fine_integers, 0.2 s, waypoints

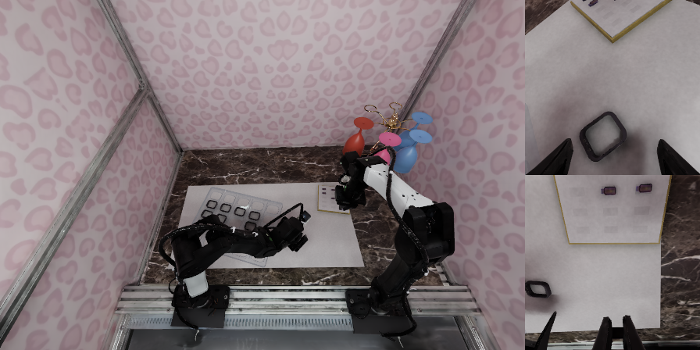R 308 -221 121, -3 9 -100, -14 -99 -8, 12. L 245 -46 43, 56 -46 -69, -71 -69 -12, 75. Camera -117 36 887, 60 6 -79, 4 -100 -5
30776,-22081,12113,-30509,2094,587,1237,24537,-4625,4268,24766,-11225,11167,7549

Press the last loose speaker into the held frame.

30775,-22081,12073,-30508,2093,582,0,25896,-5006,5679,25083,-7117,13750,7616
